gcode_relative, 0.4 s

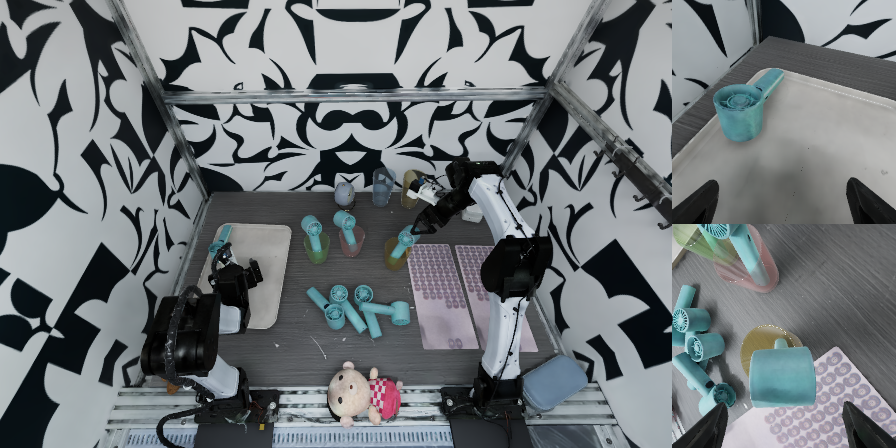R 439 -194 174, 4 53 -85, 74 -58 -33, 79. L 366 368 67, 86 29 -42, 34 -94 4, 90. Camera -119 66 887, 62 -1 -78, -1 -100 0

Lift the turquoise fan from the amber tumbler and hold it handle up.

T1 G91 G1 X-1.6 Y16.2 Z-23.5 A-0.1 B2.2 C1.7 S77.9
